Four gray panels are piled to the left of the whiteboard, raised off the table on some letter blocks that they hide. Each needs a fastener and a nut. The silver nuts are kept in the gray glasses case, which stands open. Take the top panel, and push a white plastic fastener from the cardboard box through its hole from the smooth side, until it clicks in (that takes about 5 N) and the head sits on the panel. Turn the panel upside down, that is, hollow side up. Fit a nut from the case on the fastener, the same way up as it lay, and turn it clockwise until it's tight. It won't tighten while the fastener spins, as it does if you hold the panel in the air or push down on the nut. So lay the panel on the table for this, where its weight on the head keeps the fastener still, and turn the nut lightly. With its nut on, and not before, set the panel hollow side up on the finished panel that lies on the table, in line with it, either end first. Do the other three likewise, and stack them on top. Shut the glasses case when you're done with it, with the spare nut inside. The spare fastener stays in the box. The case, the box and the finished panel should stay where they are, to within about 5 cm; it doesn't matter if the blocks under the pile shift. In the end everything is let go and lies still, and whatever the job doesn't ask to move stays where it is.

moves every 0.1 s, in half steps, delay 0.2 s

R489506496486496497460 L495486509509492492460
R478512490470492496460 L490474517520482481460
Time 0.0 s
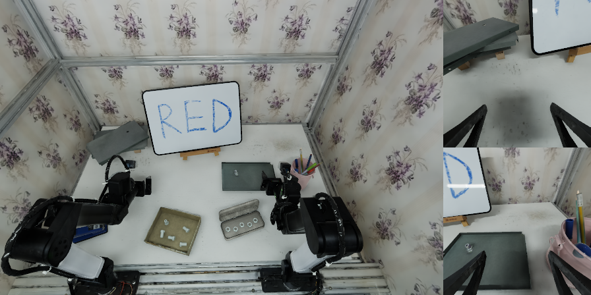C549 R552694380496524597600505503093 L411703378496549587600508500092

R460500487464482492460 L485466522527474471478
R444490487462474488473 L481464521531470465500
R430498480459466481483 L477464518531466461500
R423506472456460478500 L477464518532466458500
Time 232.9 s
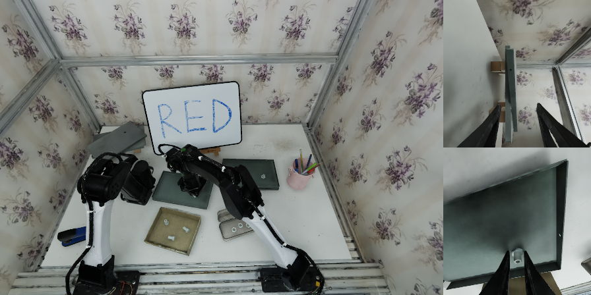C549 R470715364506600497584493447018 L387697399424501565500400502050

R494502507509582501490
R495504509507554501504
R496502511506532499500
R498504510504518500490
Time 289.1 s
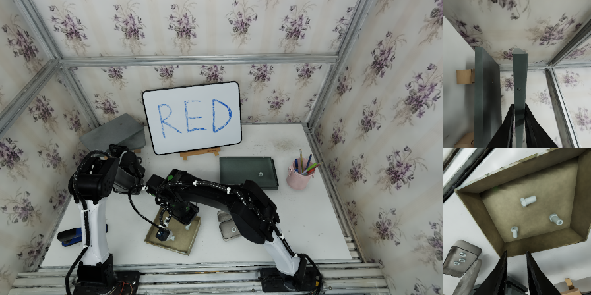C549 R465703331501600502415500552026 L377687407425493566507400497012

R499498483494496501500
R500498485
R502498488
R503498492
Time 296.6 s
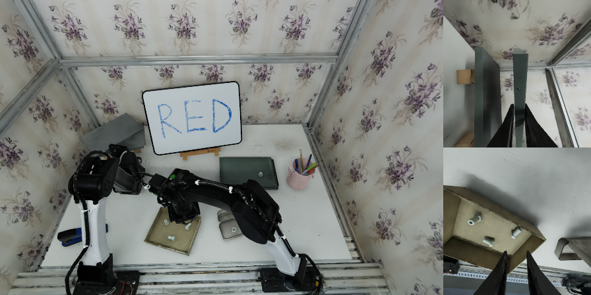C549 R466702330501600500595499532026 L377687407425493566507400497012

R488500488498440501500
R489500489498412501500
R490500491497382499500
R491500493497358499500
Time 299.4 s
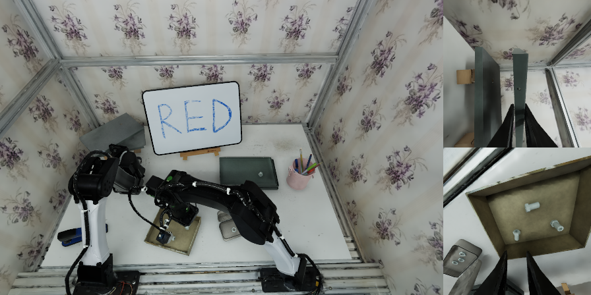C549 R465702329501600499412501547026 L377687407425493566507400497012

R501498502503516501500
R501498502503532501500
R502498504503544501500
R503498503503552501500
R504498505503554501500
R504498505503556501500
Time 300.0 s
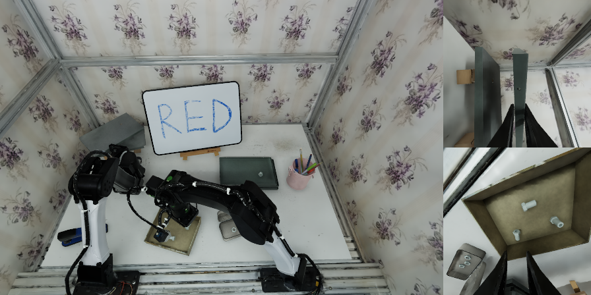C549 R465702329501600499419501559026 L377687407425493566507400497012

R505498507503556501500
R506498508503558501500
R507498510503558501500
R507498510503558501500
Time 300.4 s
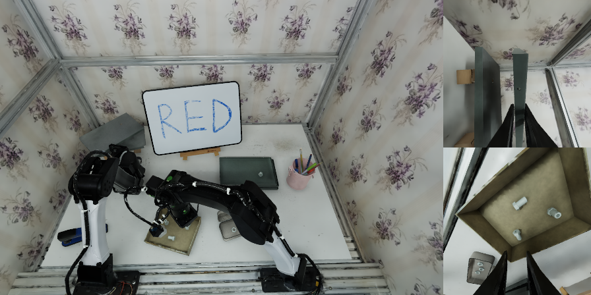C549 R465702329501600499436501577026 L377687407425493566507400497012

R507498510503558501500
R507498512503558501500
R508498514503560501500
R509498516503560501500
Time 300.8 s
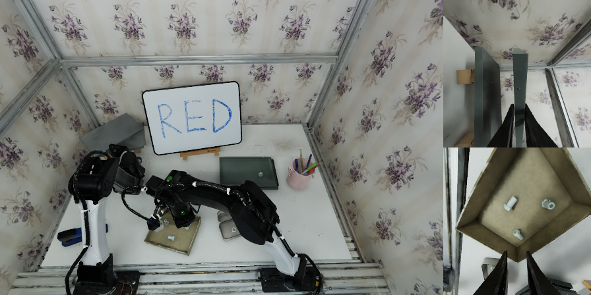C549 R465702329501600499458501591026 L377687407425493566507400497012

R508498514503560501500
R508498514503560501500
R507498512503588501500
R507498510503618501500
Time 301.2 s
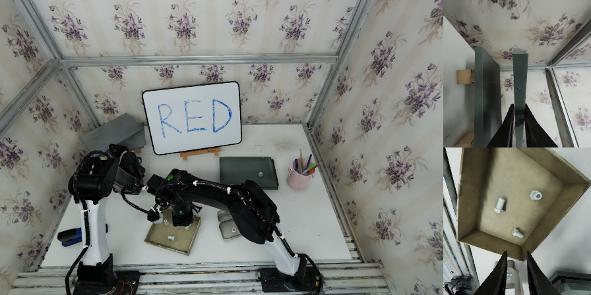C549 R465702329501600499484501599026 L377687407425493566507400497012

R507498510503642501500
R507498510503654501500
R507498510503660501500
R506498508503664501500
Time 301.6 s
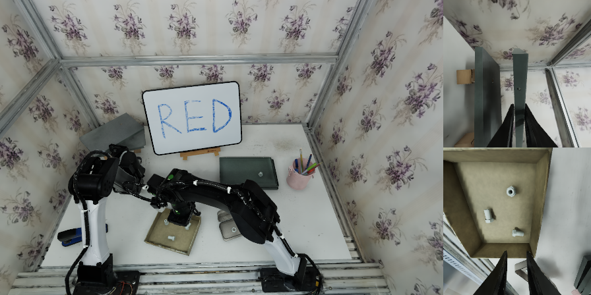C549 R465702330501600499536501593026 L377687407425493566507400497012

R506498508503666501500
R507498510503666501500
R507498510503666501500
R507498510504666500500
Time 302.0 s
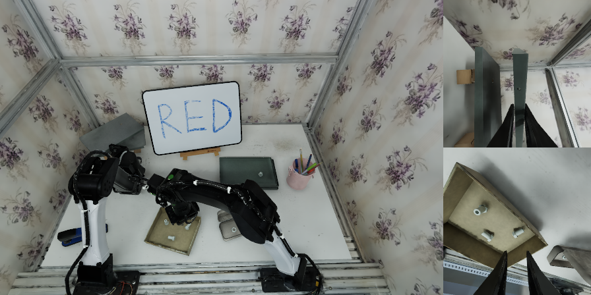C549 R465702330501600499590500543026 L377687407425493566507400497012

R507498510504622500500
R507498512504578500500
R507498512504542500500
R507498512504522500500
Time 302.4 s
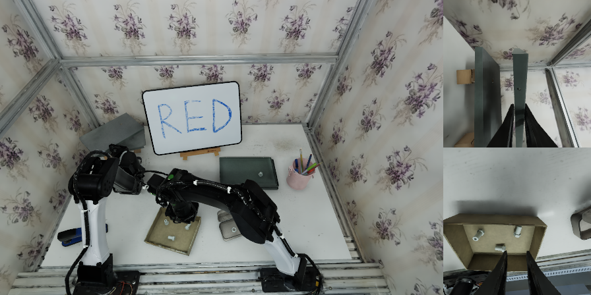C549 R464702330501600498597499476026 L377687407425493566507400497012

R507498512504512500500
R507498512504508500500
R507498510504504500500
R504496509
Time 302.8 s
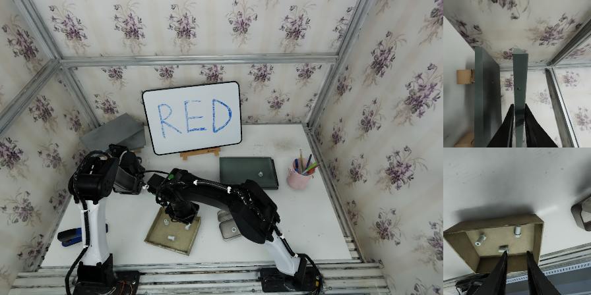C549 R465703330501600498593498464026 L377687407425493566507400497012

R501494508
R499492507
R498492505
R499490503
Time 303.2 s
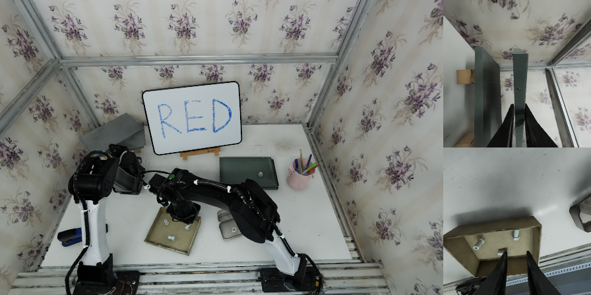C549 R466704331502600498593498462026 L377687407425493566507400497012

R499492503
R500496500
hold
hold
